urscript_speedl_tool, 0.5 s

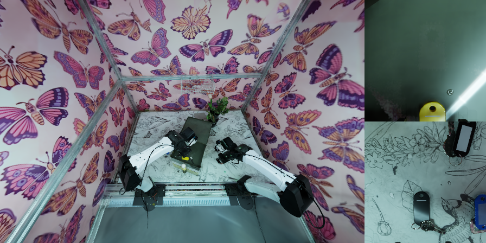R 269 794 303, -11 97 23, 91 0 42, 35. L 3 704 313, 19 97 16, 62 1 -79, 38. Camera 877, -2 77 63, 100 3 0

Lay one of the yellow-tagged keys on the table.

speedl(in_tool([-0.024, -0.004, 0.015, 0.01, -0.07, -0.01]), a=5) # right
rq_move(159) # right
speedl(in_tool([0.001, -0.001, -0.001, 0.00, 0.00, 0.00]), a=5) # left
rq_move(153) # left
